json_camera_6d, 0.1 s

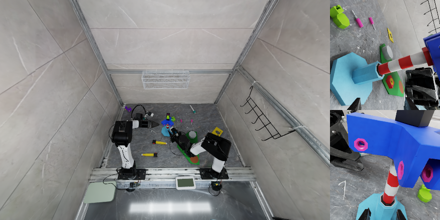R 47 180 878, -55 -53 65, 81 -54 24, 32. L -71 137 929, 97 6 22, 23 -21 -95, 48. Camera 910, 0 -65 -76
{"right": {"position": [0.047, 0.180, 0.878], "rotation": [-0.224, -0.656, -0.721, 0.806, -0.541, 0.241], "gripper": 0.032}, "left": {"position": [-0.071, 0.137, 0.929], "rotation": [0.013, -0.976, 0.219, 0.227, -0.211, -0.951], "gripper": 0.048}}

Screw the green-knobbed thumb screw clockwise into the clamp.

{"right": {"position": [0.047, 0.167, 0.878], "rotation": [-0.131, -0.658, -0.742, 0.939, -0.322, 0.120], "gripper": 0.033}, "left": {"position": [-0.071, 0.137, 0.929], "rotation": [0.013, -0.976, 0.219, 0.226, -0.211, -0.951], "gripper": 0.048}}
